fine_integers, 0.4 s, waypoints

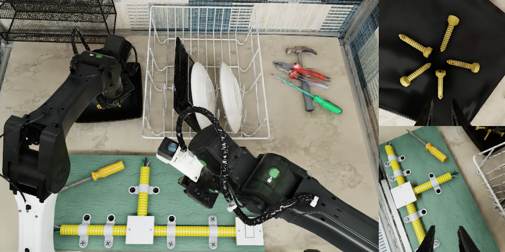R 202 -21 214, 26 50 -83, 89 -46 -1, 30. L 486 176 56, 25 8 -96, 58 -81 8, 22. Camera 14 -6 881, 42 -3 -91, -3 -100 2
20228,-2126,21361,-23439,-14176,-7168,2968,48626,17570,5635,-29564,-9752,-4180,2199

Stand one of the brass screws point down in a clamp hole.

20228,-2127,21360,-23439,-14175,-7168,2893,48981,17504,2527,-29688,-9453,-4133,2156
